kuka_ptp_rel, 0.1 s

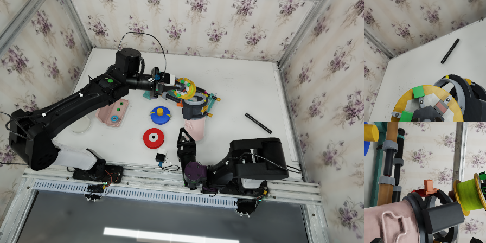R joints 93 96 16 78 78 -91, 143 -35 151, 96 27 1, -2 3 100, 70. L joints -32 76 62 -10 43 48, 270 3 292, 21 -93 -31, -87 -4 -49, 10. Camera -188 -47 839, 50 3 -87, 9 -100 2

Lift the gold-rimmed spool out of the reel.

R: PTP_REL {A1 1.15, A2 -0.23, A3 2.60, A4 -4.17, A5 0.78, A6 3.07}
R: GRIP(69.8)
L: PTP_REL {A1 1.48, A2 3.71, A3 -2.40, A4 11.79, A5 1.92, A6 -1.69}
L: GRIP(0.0)
